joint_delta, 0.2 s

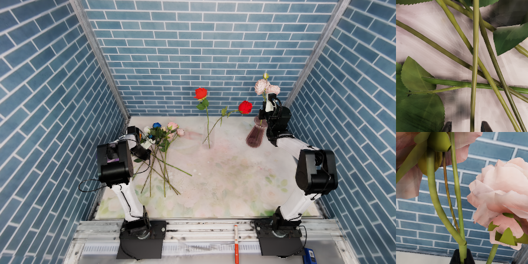R joints 0 101 68 33 -1 -10, 551 -312 306, 100 0 -1, 0 -98 18, 4. L joints 13 111 70 -38 10 41, 385 365 29, 22 -12 -97, -48 -87 -1, 26. Camera -145 73 876, 65 -2 -76, -1 -100 1

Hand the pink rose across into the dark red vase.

R498513473536484503496 L495504493513499497500
